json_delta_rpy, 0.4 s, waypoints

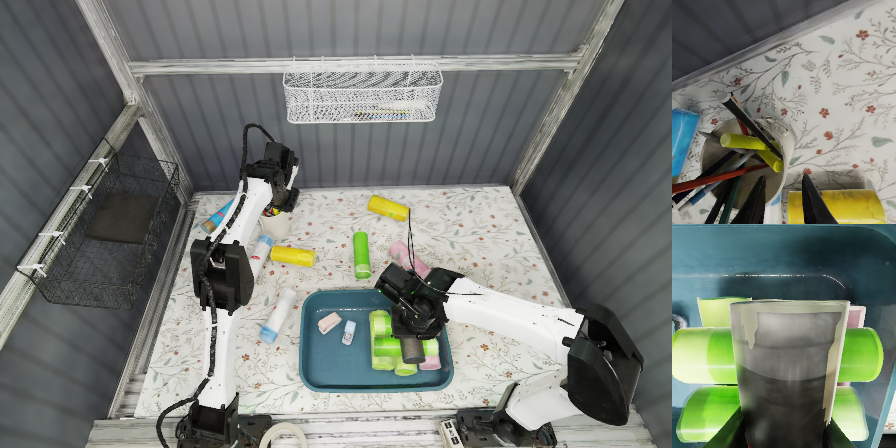R 194 -113 103, 15 0 -99, -2 -100 -1, 42. L 564 203 153, 49 -1 -87, -32 -93 -17, 24. Camera -123 50 893, 63 0 -78, -2 -100 -2

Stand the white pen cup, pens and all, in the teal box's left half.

{"right": {"rotation": {"roll": 0.0, "pitch": 0.0, "yaw": 0.1}, "grip": 0.25}, "left": {"position": {"x": 17.1, "y": 0.5, "z": -43.1}, "rotation": {"roll": 0.0, "pitch": -0.2, "yaw": 0.0}, "grip": 0.24}}
